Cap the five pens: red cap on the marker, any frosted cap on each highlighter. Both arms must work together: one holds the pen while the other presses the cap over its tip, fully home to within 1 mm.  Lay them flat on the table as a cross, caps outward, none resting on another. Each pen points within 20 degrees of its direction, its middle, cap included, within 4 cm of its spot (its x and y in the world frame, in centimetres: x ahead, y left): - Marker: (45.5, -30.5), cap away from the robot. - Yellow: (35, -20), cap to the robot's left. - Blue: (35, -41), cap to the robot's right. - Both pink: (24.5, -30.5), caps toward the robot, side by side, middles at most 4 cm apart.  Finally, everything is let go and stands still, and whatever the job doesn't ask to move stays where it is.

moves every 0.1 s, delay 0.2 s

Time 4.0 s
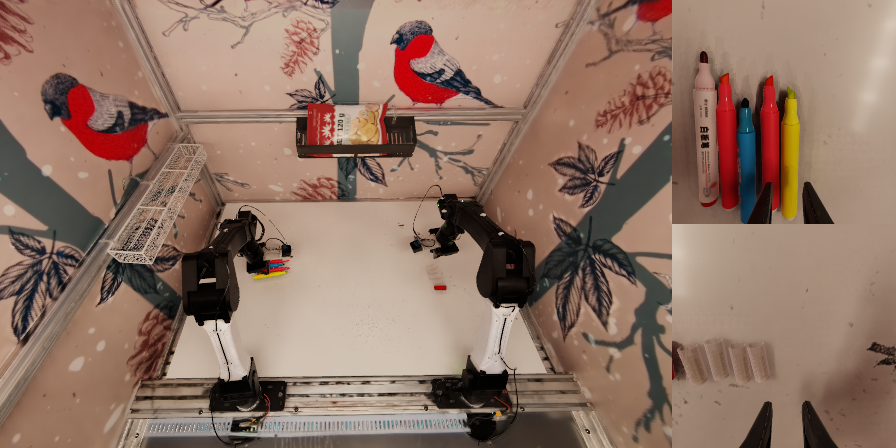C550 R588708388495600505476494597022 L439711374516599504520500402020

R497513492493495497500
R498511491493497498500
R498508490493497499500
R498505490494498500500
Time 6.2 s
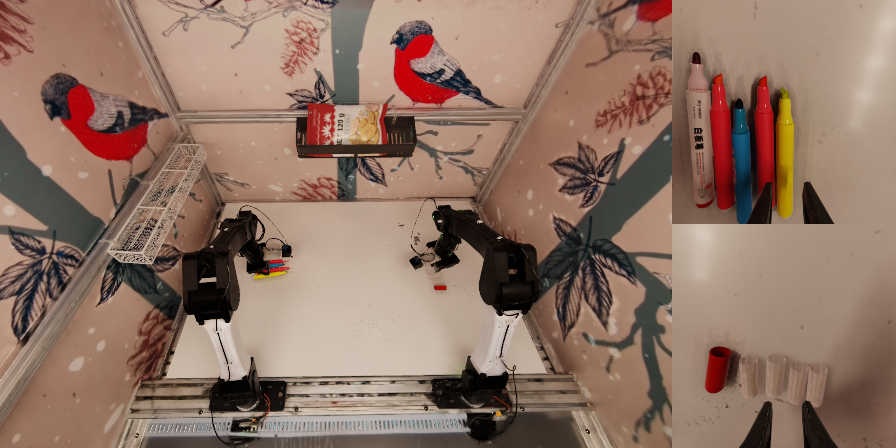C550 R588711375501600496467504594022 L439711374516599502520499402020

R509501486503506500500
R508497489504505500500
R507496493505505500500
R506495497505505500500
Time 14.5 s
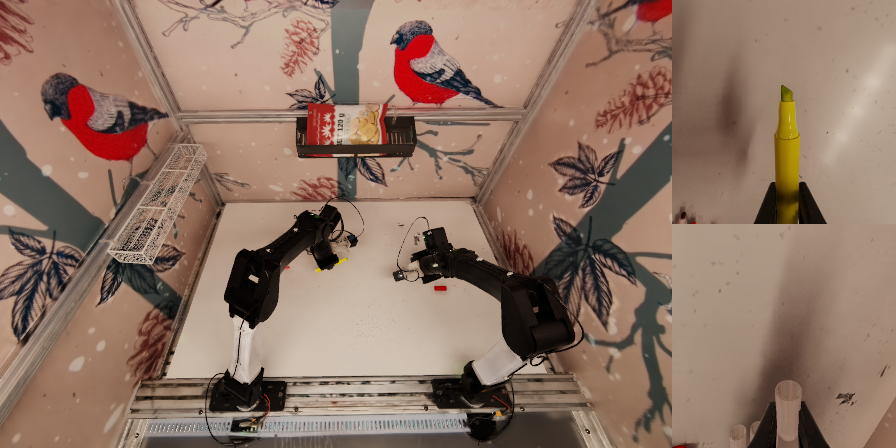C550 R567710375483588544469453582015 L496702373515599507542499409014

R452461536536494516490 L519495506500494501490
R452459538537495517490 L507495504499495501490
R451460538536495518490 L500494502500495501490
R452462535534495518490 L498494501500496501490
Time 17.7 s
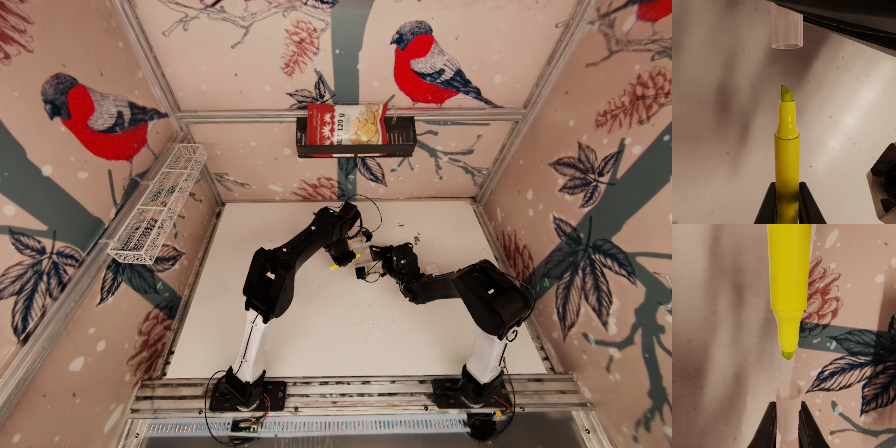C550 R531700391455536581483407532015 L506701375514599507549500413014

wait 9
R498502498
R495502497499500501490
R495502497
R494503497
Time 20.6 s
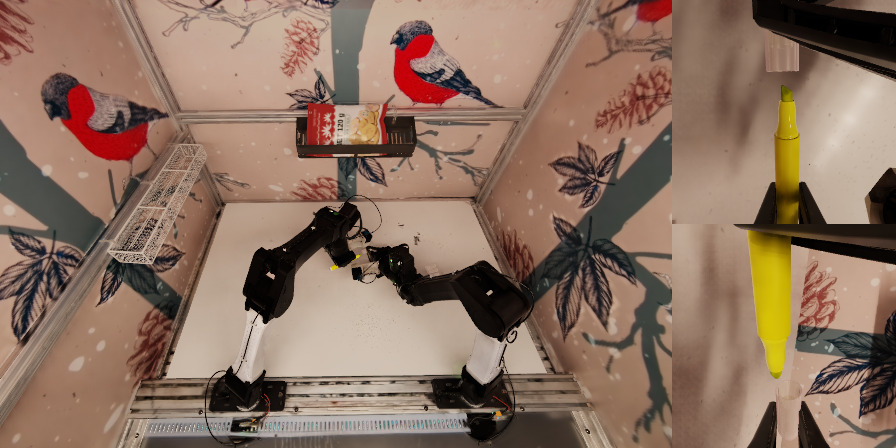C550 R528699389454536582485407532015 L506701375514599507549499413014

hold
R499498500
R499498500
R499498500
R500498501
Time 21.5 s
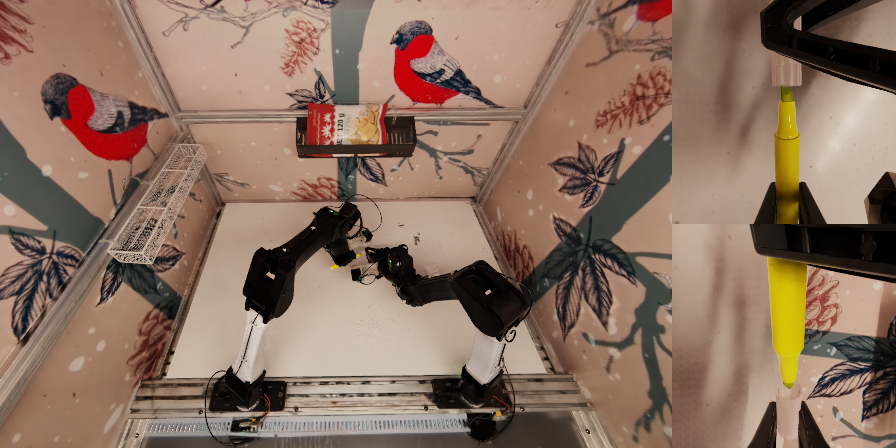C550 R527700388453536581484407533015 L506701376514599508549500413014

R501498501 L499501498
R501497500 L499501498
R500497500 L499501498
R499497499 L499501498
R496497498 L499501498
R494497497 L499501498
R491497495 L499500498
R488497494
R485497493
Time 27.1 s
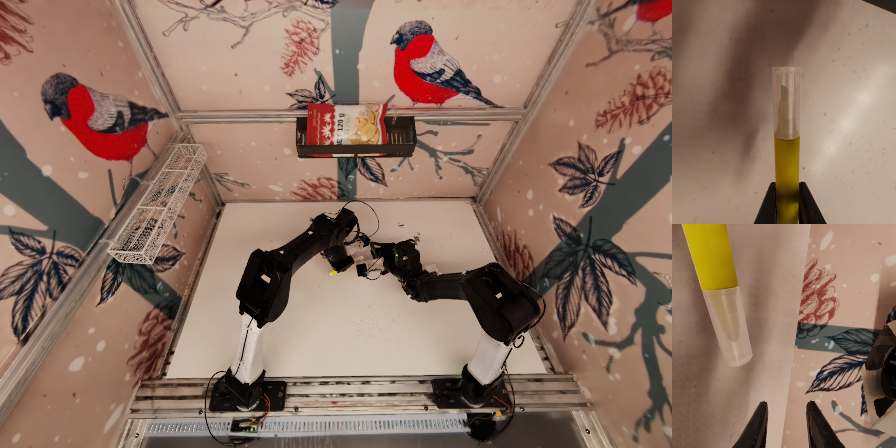C550 R532696390454538580485408536028 L505704372517598507552497415014

R553532480468508483500 L479493500502467505490
R554532476467508483500 L480495499502466505490
R554531473466507483500 L481495498502466506490
R555530470466507483500 L481495497502466506490
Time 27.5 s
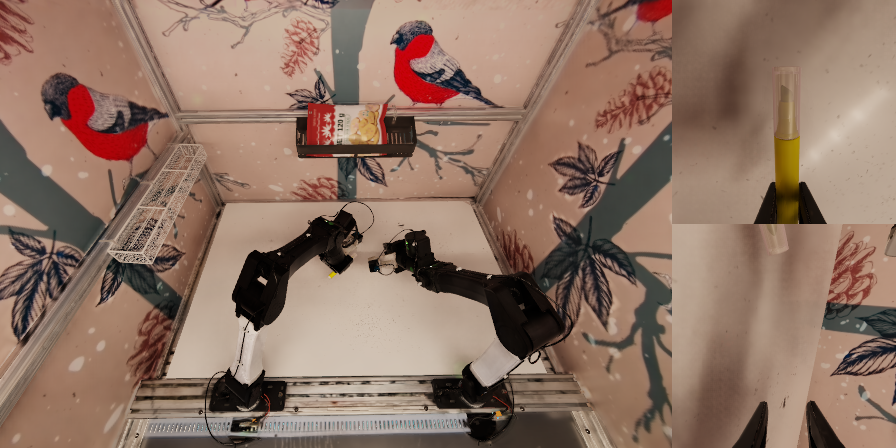C550 R544697388463558572480419555028 L502704372514598511573498431014

R555528468466506483500 L481495498502466506490
R555529466465506484495 L479495498502466506490
R554530464464506484495 L478495498502466507490
R554535461462505484495 L478496497502466507490
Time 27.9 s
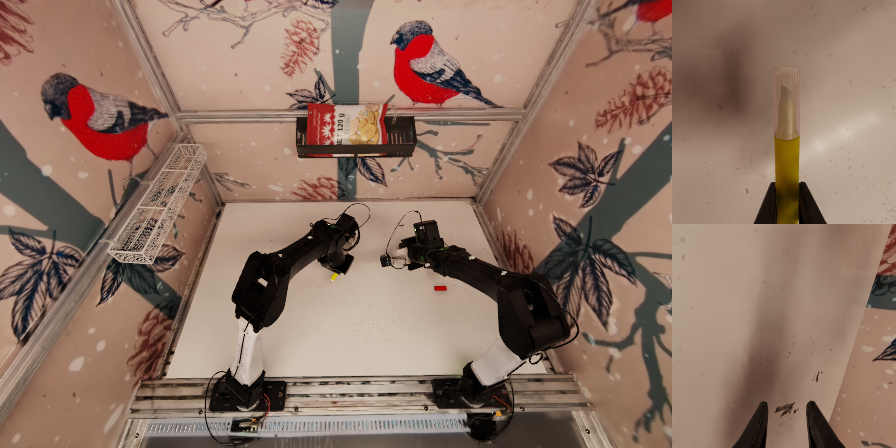C550 R557699387475577559477436574027 L501705371509599514589498454014

R554538457460505484500 L478496496502466508490
R555538455459504484500 L477498495501466508490
R554535455459504485500 L476499494500465509490
R554533454462504486500 L476500494499465509490
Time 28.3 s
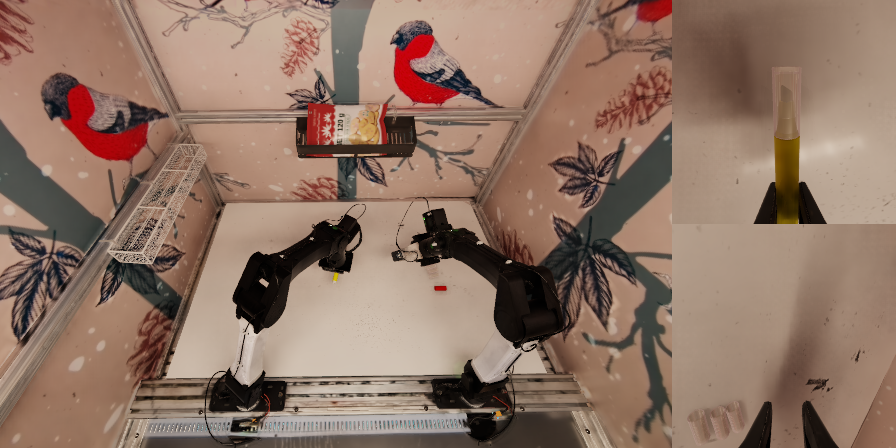C550 R569702385485591539477458588022 L501705371504598517598499482014

R553531452464503486500 L476501494499466510490
R546527452470501488500 L477502495499466510490
R538523456476500490500 L477505496498466510490
R527517462481499492500 L477508495497466511490
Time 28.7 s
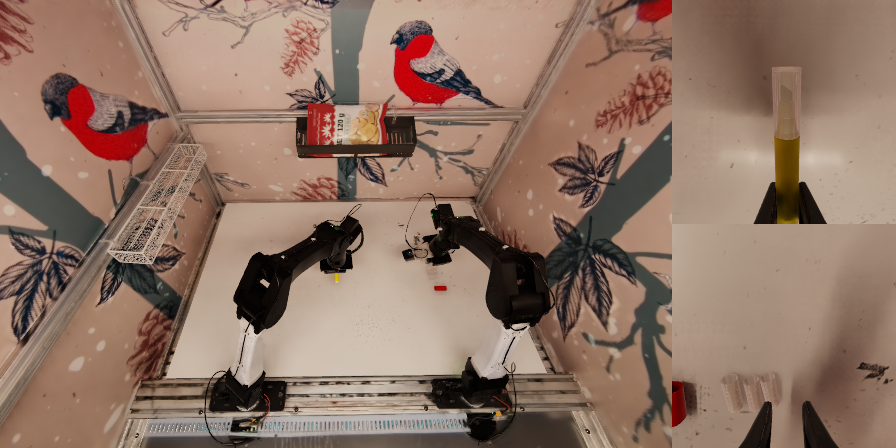C550 R581708382493598518480481596022 L499705371499598518599499511014

R520514465484498493500 L476509494496466511490
R516514467484498494500 L476508493496466511490
R516514467485499494500 L476507492496467512490
R516514467485499494500 L476506492496467512490
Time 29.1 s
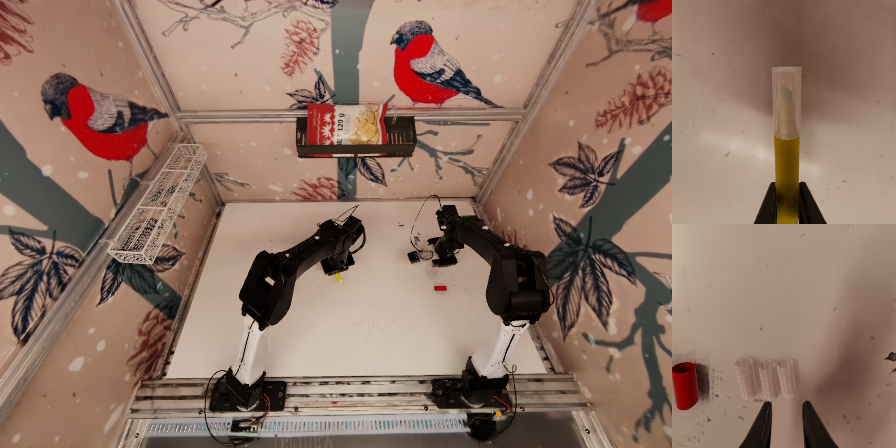C550 R585709380495599513480486597022 L499707371494599515592500539014

R516514468485500494500 L475507492496467512490
R513514469485500495500 L475507491495467512490
R509512473487500497500 L474507490494467512490
R504508479490500498500 L474507491494467512490
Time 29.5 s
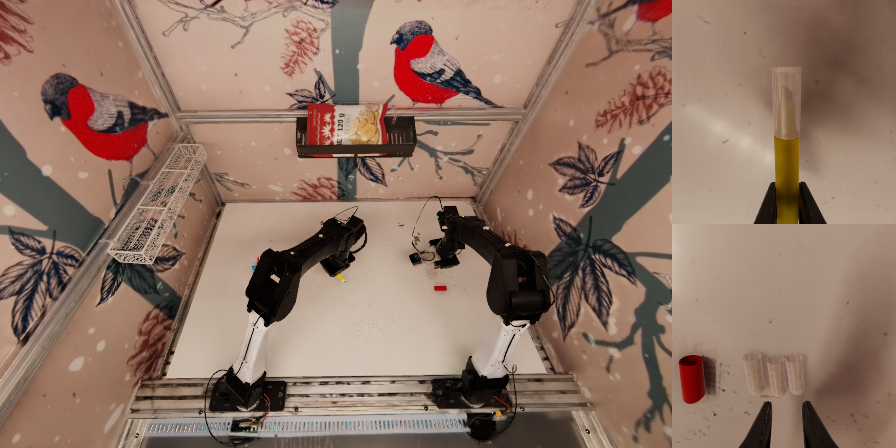C550 R588710378498600510479490597022 L498708371490599510577501564014

R502503486494500499500 L474507489493467512490
R500500493497500500500 L475507488493467512490
R499499497 L475508487492466511490
L474508487491466511490
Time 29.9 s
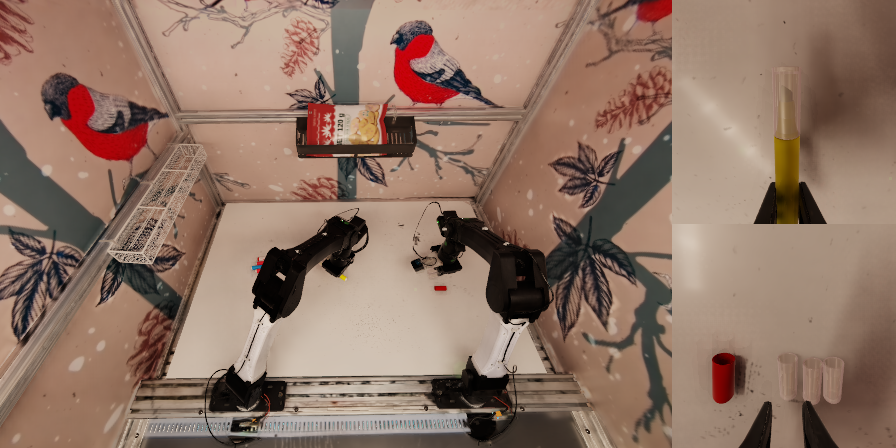C550 R590713373501600500479500598022 L498710371487599505557503582014

L475507486491466510490
L475507486491471510490
L476507485491475510490
L477509485491482510490
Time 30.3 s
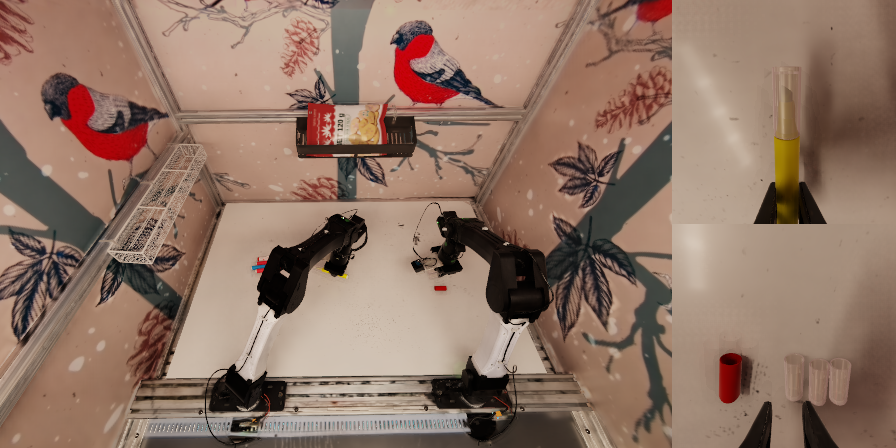C550 R590713372501600499479501598022 L498712371486599499531505595014

L478511486492488510490
L477512486492492510490
L477511486492494510490
L477513486492495510490
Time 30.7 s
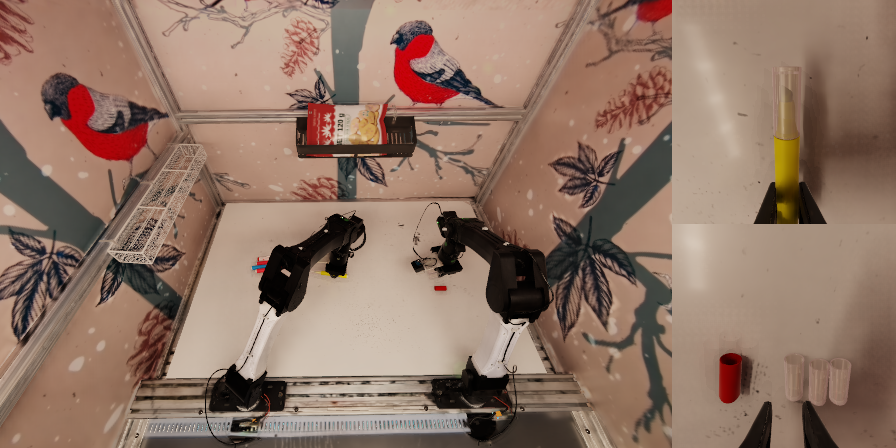C550 R590713372501600499479501598022 L497713371486599496517507598014

L477515487492496510490
L477517487492496510490
L478516488492497510490
L477513488492497509490
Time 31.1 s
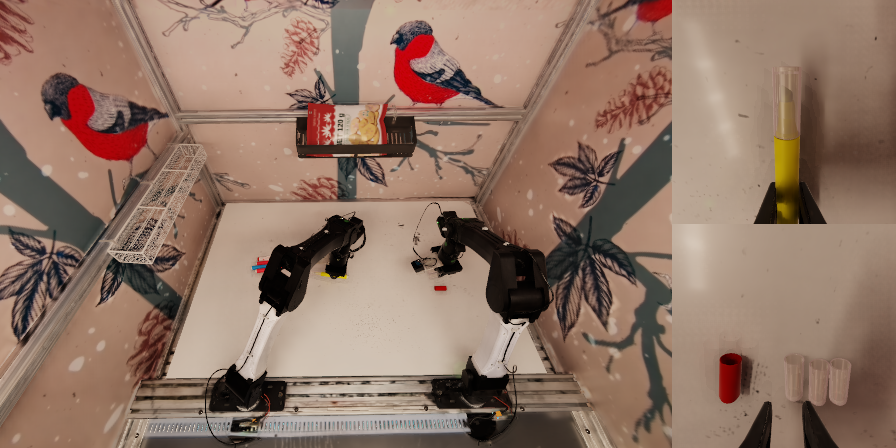C550 R590713372501600499479501598022 L497715370486599495515507599014

L478510488493497509490
L477508487493497509490
L477507487493497510490
L478505488493497510490
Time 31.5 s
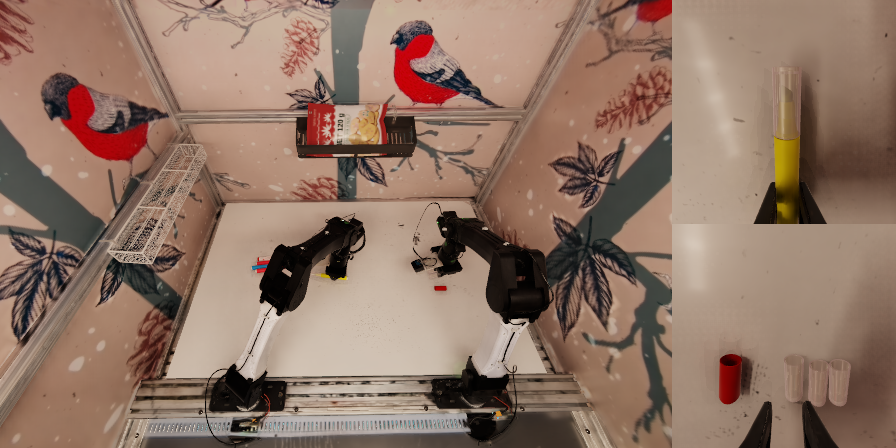C550 R589713372500600499479501598022 L497717370486599495515507599014

L479504489493497509490
L482503489494498508490
L487501491495499507490
L492498493497500505490
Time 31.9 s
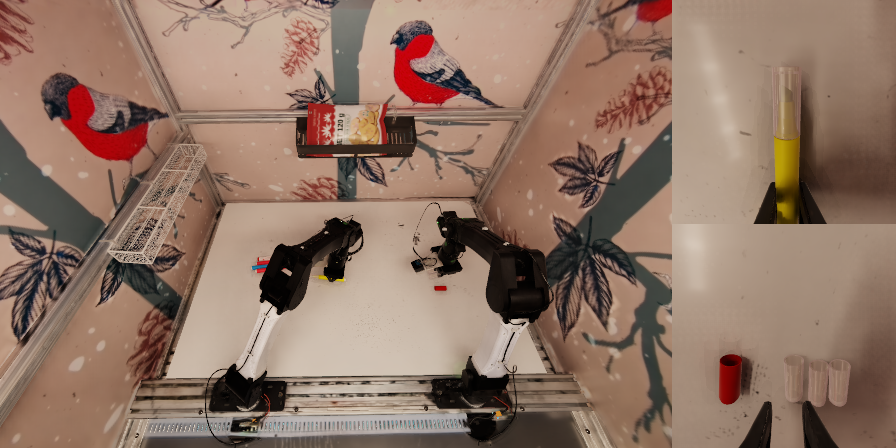C550 R589713372500600499479501598022 L494719369483598491513511599014

L495499495498500503490
L499499498
hold
L502499501
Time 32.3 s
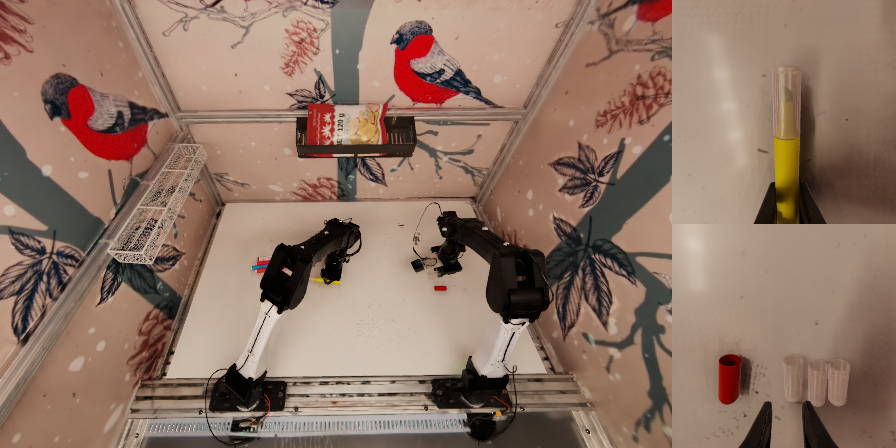C550 R589713372500600499479501598022 L491719367478597488511515598014

L502499501
L502499501
L502499501
L501499501
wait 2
L502499501
L501499501501500499521
L501499501501500499521
L501499501501500499517
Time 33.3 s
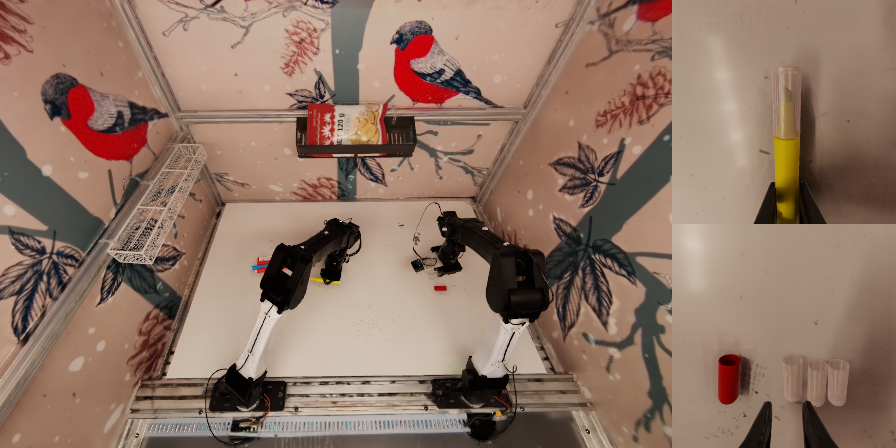C550 R589713372500600499479501598022 L491719367478597487511515598015

L502500503
L502500503
L502500503
L502496502
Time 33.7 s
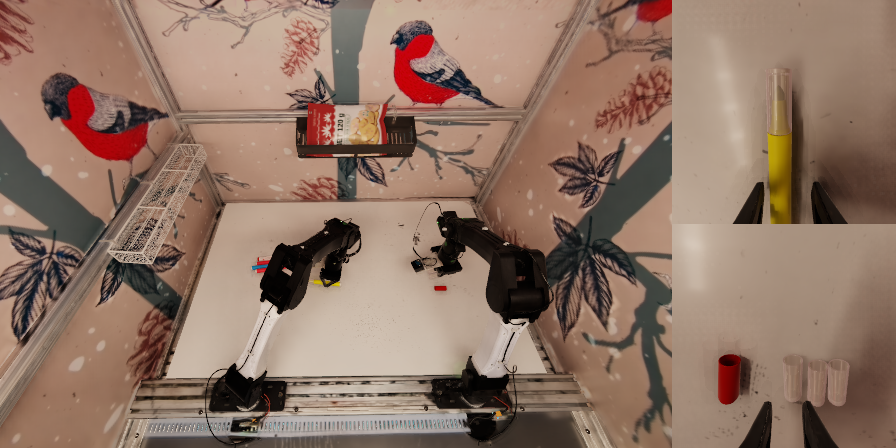C550 R589713372500600499479501598022 L491718367477597487511516598033

L502493502
L502485502
L502477502
L502472502501503499500
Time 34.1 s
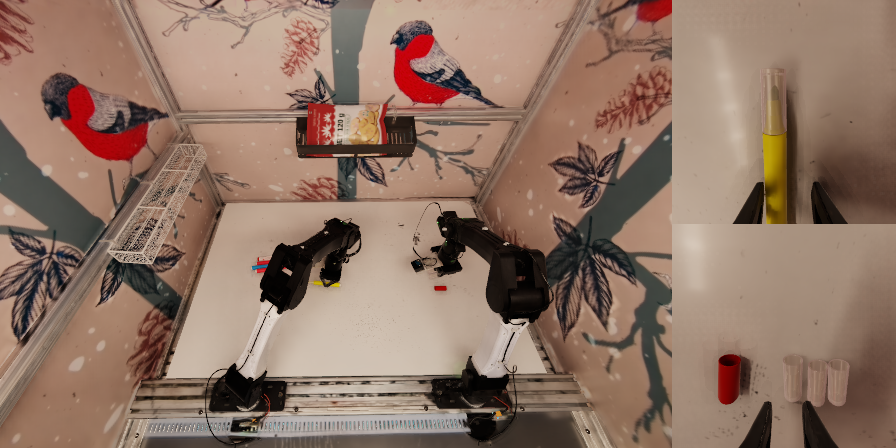C550 R589713372500600499479501598022 L491718367477597487511516598033

L499470500500506500500
L495470496499513501500
L491470495499519501500
L487470497500525501500
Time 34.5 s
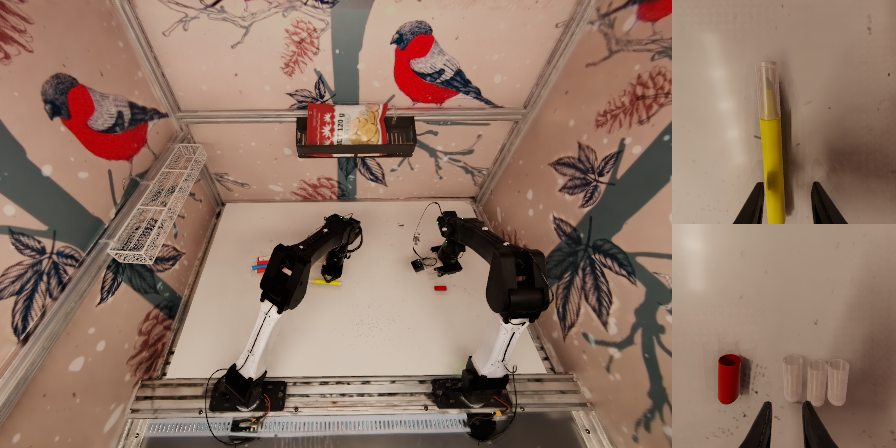C550 R589713372500600499479501598022 L492715369479597490513513598033

L483472498500528501500
L480479498500530501500
L480485501501531500500
L480490504502532500500
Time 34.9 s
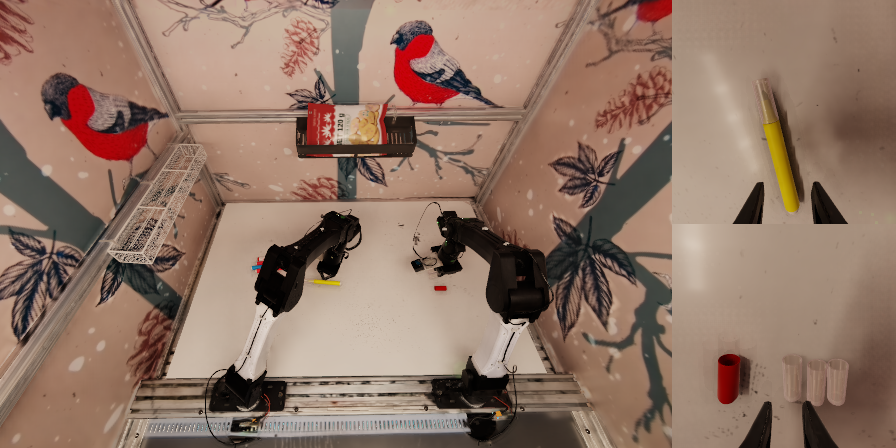C550 R589713372500600499479501598022 L490709368478597494533513593033

L480490508503532499500
L481491511504532499500
L482491511504532498500
L483491511504532498500
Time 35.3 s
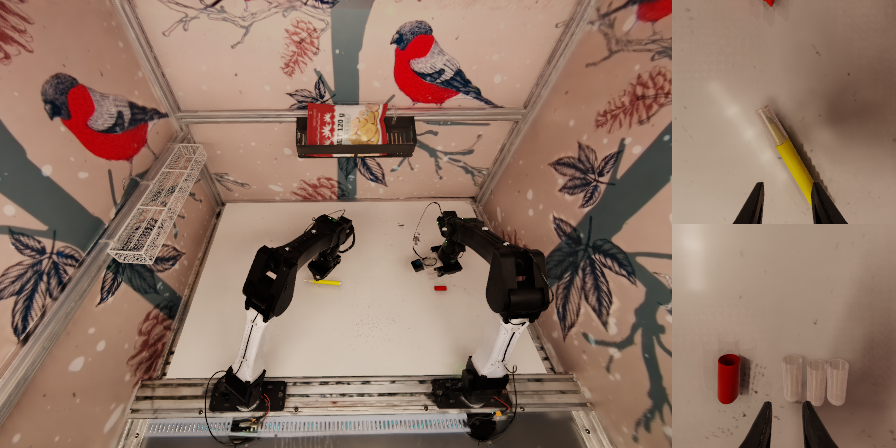C550 R589713372500600499479501598022 L484708367478597499558514580033

L483491511504532498500
L484490512504532499500
L484491512504532499500
L484491512504532498500
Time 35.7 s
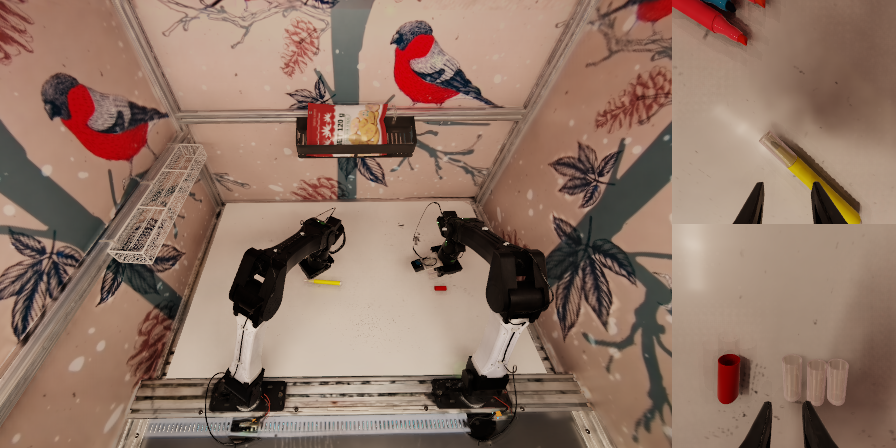C550 R589713372500600500479501598022 L478708368481598505578512561033

L484492511504532498500
L485491511504532497500
L488491510504533497500
L489492510504533496495
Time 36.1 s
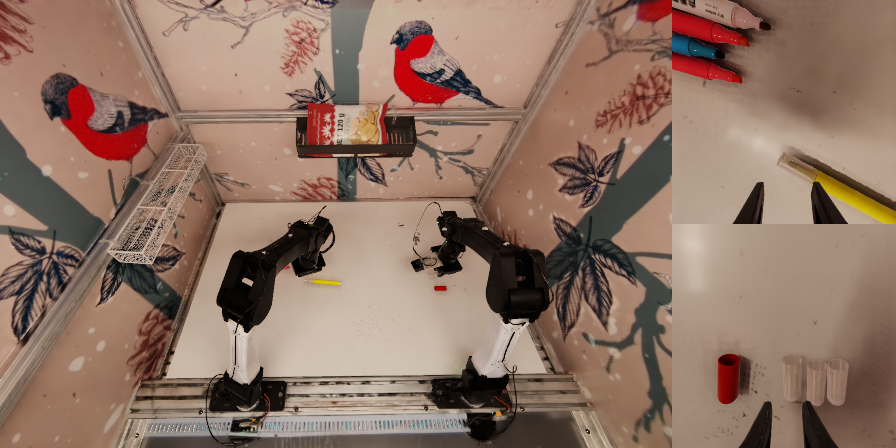C550 R589713372500600500479501598022 L472708370484598510592512537033

L490492510503533496495
L490492510503533496500
L490492510503533496500
L490492509503534495500
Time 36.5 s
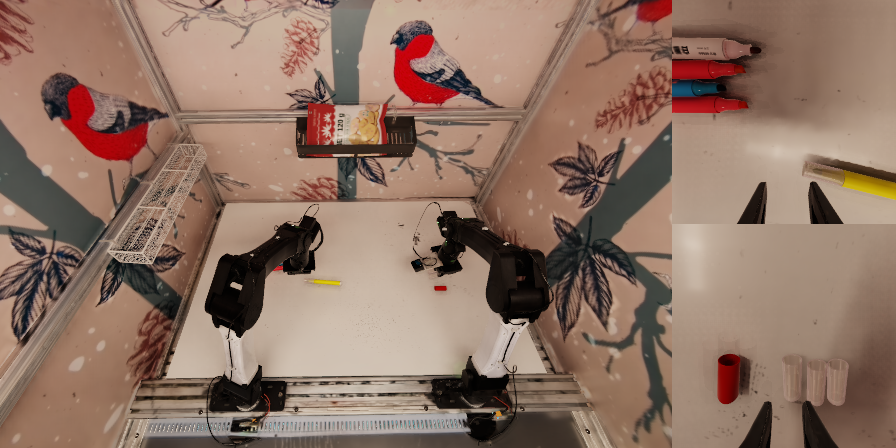C550 R589713372500600500479501598022 L466709371489599513599510510029

L490491509503534495500
L491491509504534495500
L491491508504534496500
L491492508504534496495
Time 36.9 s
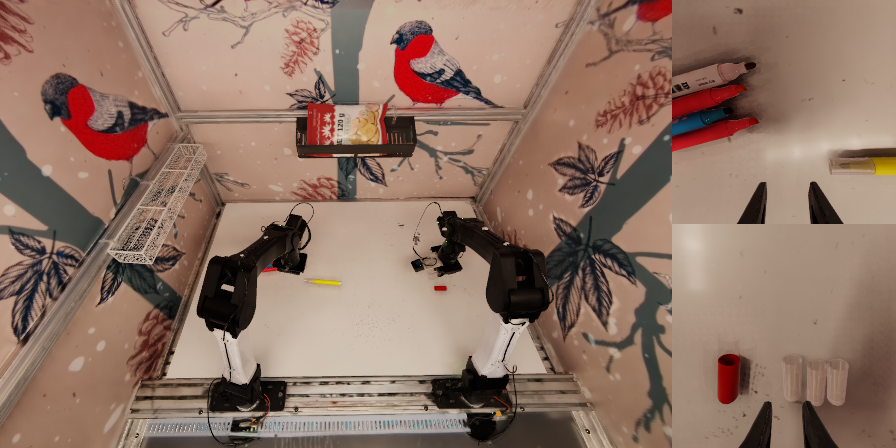C550 R589713372500600500479501598022 L461709372495599513598507482029

L491492508504534495495
L491492508503533495495
L491493507503533495500
L492494507503534496500
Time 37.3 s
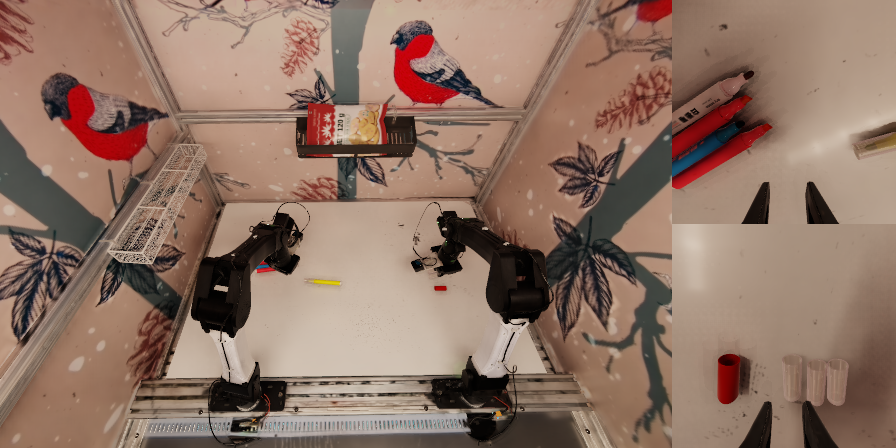C550 R589713372500600500479501598022 L455709373501599513589505455024

L492494508502534496500
L491496509502534496500
L491498509501534496500
L491502507500534496500
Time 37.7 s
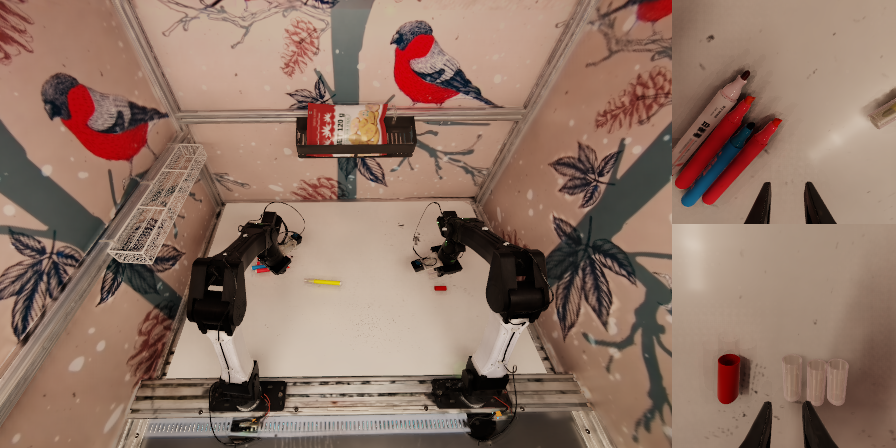C550 R589713372500600500479501598022 L450708374507599512573503432023

L492503506499534496500
L492502506500534496500
L492502505500533496500
L496501503500525496500
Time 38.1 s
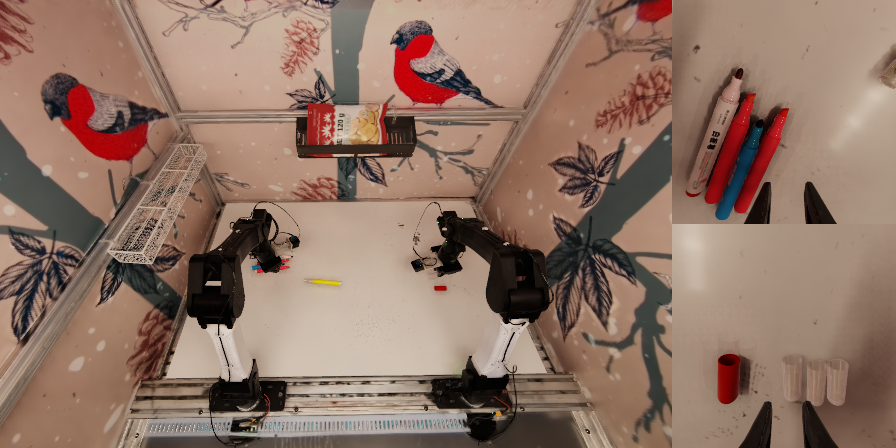C550 R589713372500600500479501598022 L445710376510599508550502414023

L497502503500521495500
L498502503500517495500
L497502505500515495500
L499501504500511496500
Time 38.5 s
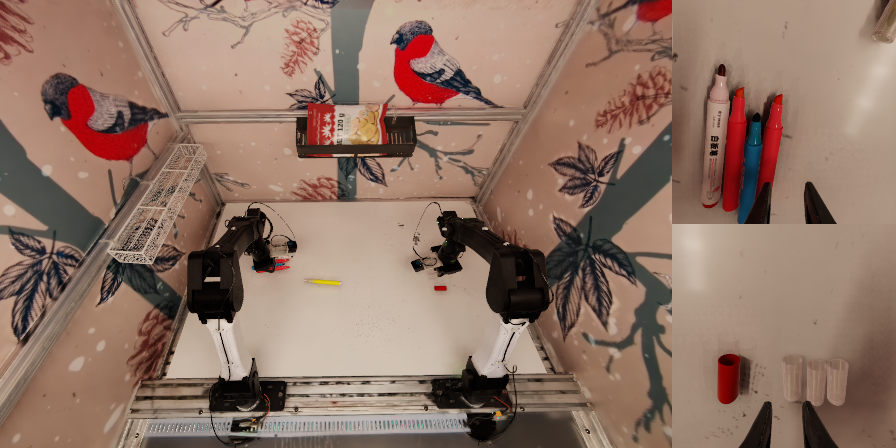C550 R589713372500600500479501598022 L442711376512599504530500405023

L500501504500508496500
L500501503500506496500
L498502504500505496500
L497502505500504496500
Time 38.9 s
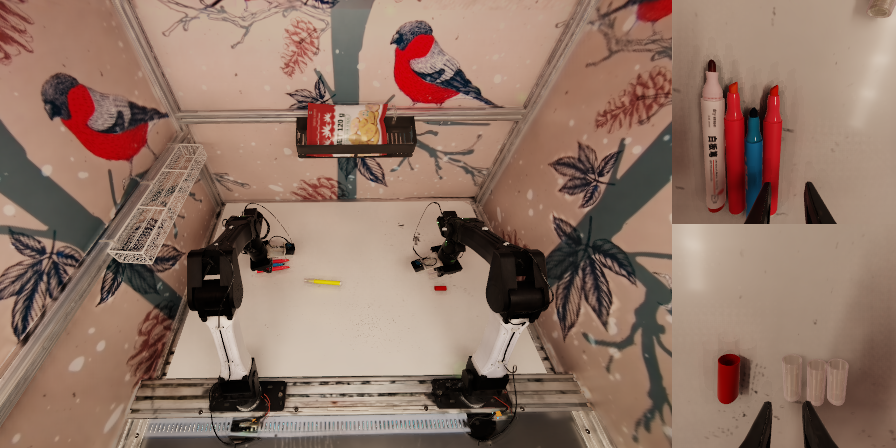C550 R589713372500600500479501598022 L440712377513599503521500402023

L499501504500503496500
L502500504500503496500
L504499503500502495500
L504499503500502495500
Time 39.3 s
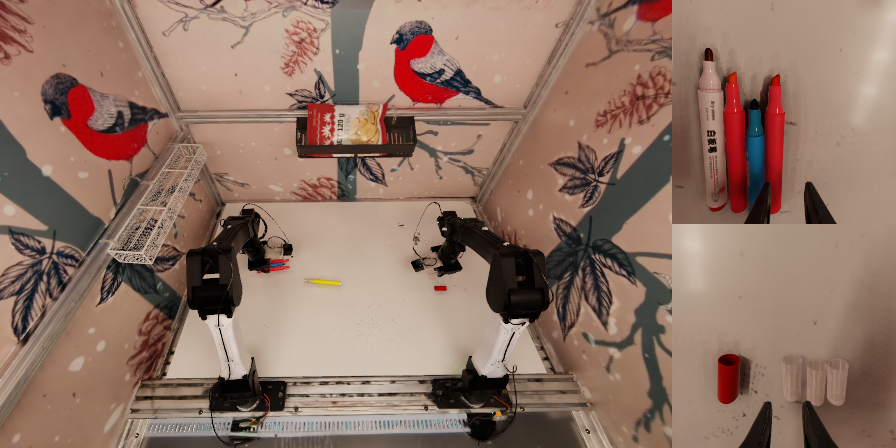C550 R589713372500600500479501598022 L438712377513599502519500402023

L504499503500502496500
L504499503501502496500
L504499503500501496500
L503499502500501497500
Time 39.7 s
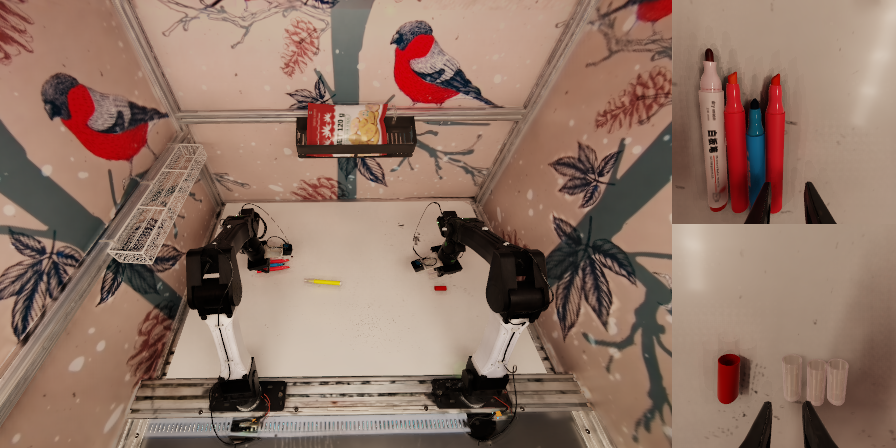C550 R589713372500600500479501598022 L438712377514599502518499402023

L502500501
hold
hold
hold
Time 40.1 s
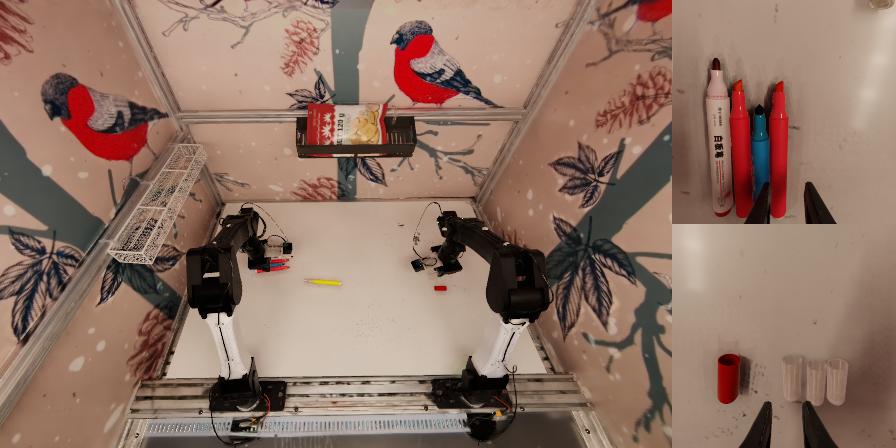C550 R589713372500600500479500598022 L439712378517599502517499402023

hold
R502503499 L498503499
R503506498 L496505499500502500500
R502510498 L496509499
R502514496 L498513499
R502518494 L500517498
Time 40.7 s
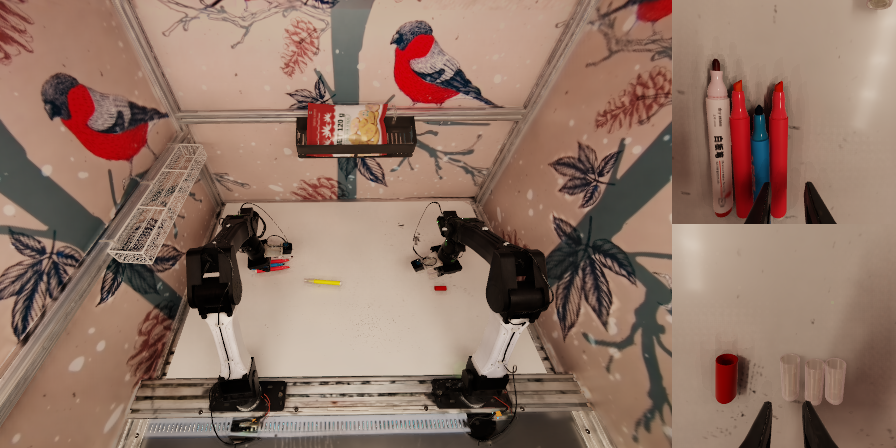C550 R589713373500600501479499598022 L439712378517599502517499401023

R502520494 L501519498
R502520494 L501518499
R502520494 L500516500
R502520493497499500500 L501516498
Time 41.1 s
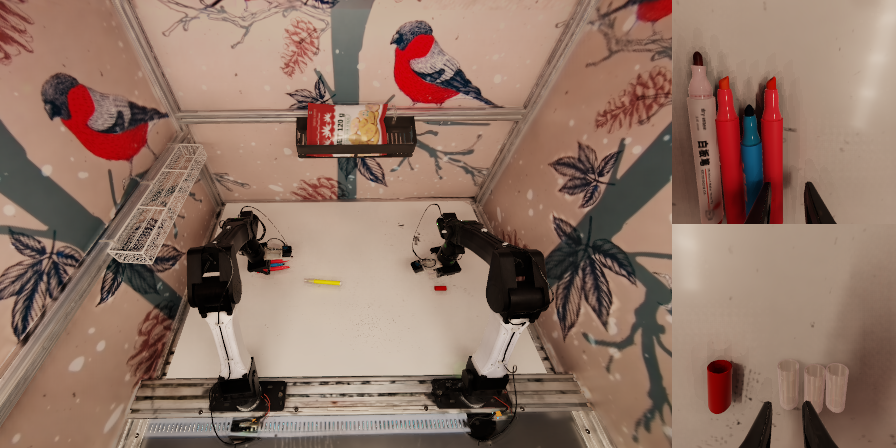C550 R589715373500600502479498598022 L438715377517599501516499401023

R502521493497499500500 L501518494
R502522492496499500500 L501519491
R502523492495499500500 L500516496
R502521492495499500500 L500510500
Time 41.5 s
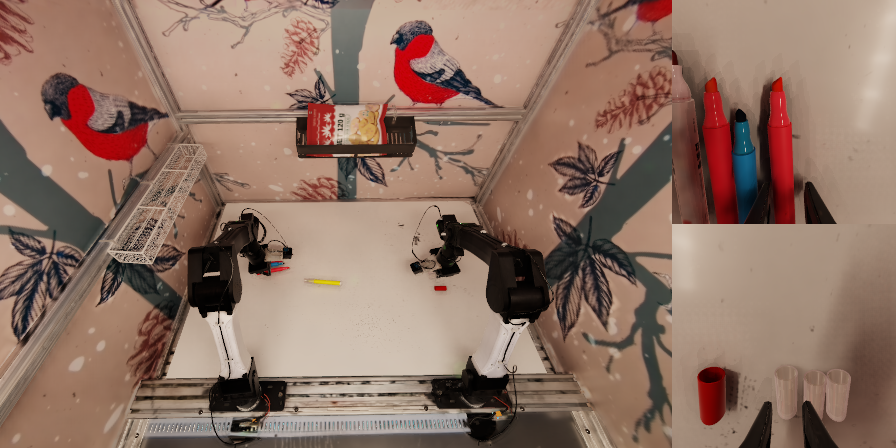C550 R589717373500600504479497598022 L438719377517598502516499401023

R502520491495499500500 L500510500
R502520490494499500479 L500510499500500501477
R502519489494500500479 L500510499501500501477
R502519490494500500488 L500510497499500501487
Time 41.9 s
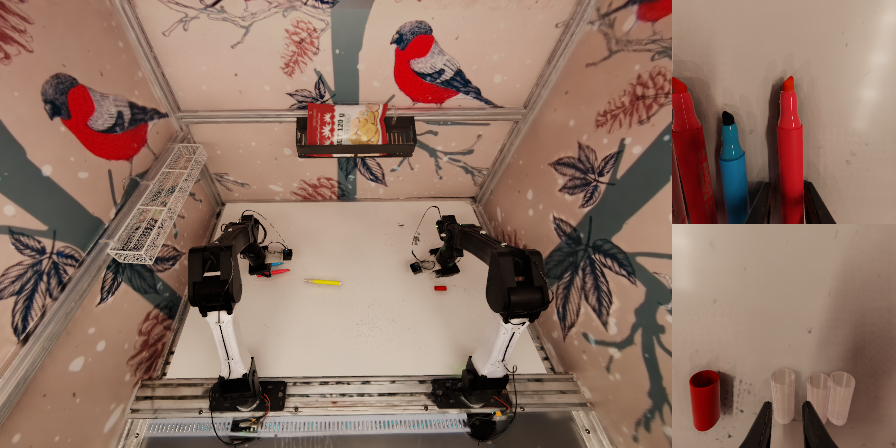C550 R589718374500600505478495597018 L438719377517598502516499401018

R502519490494500500488 L500510497499500501487
R502519490494500500488 L500510497499500501487
R502518490494500500490 L500510497
R502518490494500499490 L500510497
